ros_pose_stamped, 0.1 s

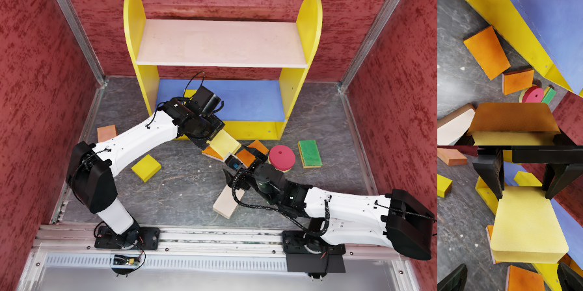R 217 -41 179, 77 55 -32, 63 -59 51, 90. L 298 32 196, 36 -35 -86, 60 -62 50, 58. Camera -191 22 923, 53 -1 -85, 2 -100 2
right_pose: {position: {x: 0.2171, y: -0.0405, z: 0.1788}, orientation: {x: -0.675, y: -0.454, z: -0.581, w: 0.014}}
right_gripper: {position: 0.0903}
left_pose: {position: {x: 0.2985, y: 0.0318, z: 0.1964}, orientation: {x: 0.895, y: 0.362, z: 0.103, w: 0.240}}
left_gripper: {position: 0.0576}

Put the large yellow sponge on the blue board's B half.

right_pose: {position: {x: 0.2333, y: -0.0248, z: 0.1981}, orientation: {x: -0.662, y: -0.447, z: -0.602, w: 0.019}}
right_gripper: {position: 0.0911}
left_gripper: {position: 0.0468}
